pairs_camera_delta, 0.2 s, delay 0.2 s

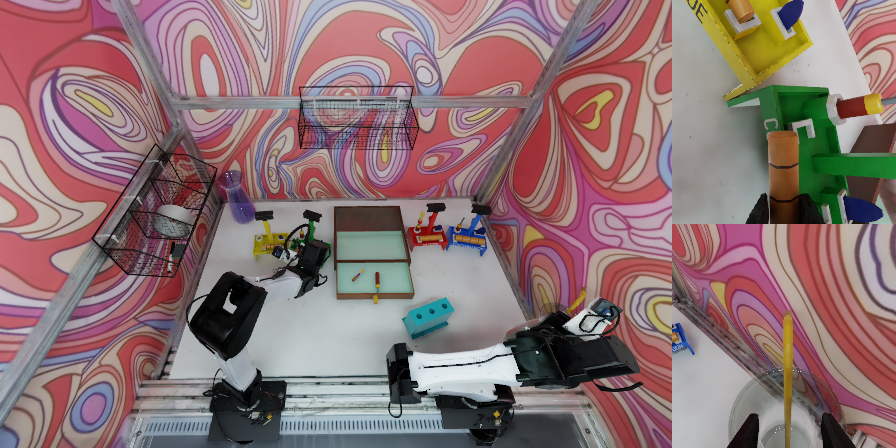R 529 218 617, 70 -24 68, 67 56 -49, 36. L -107 114 963, -17 -20 96, 44 -89 -11, 15. Camera 885, -1 -64 -77

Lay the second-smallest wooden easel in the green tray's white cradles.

R: rotation rx=+0.0 ry=-0.1 rz=+0.0 grip=+1 | L: position x=+5 y=-17 z=-7 rotation rx=+3.6 ry=+1.1 rz=-1.6 grip=-5
